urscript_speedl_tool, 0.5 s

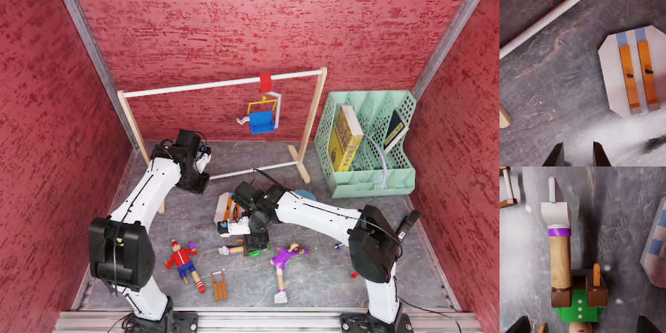R 11 799 357, -26 97 0, -13 -3 99, 74. L -157 709 490, 10 95 31, 94 2 -35, 23. Camera 890, 1 77 63, 100 -2 0

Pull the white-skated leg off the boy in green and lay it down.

speedl(in_tool([-0.002, -0.003, 0.040, 0.03, -0.01, 0.00]), a=5) # right
rq_move(44) # right
speedl(in_tool([0.001, 0.000, -0.001, 0.00, 0.01, 0.00]), a=5) # left
rq_move(191) # left
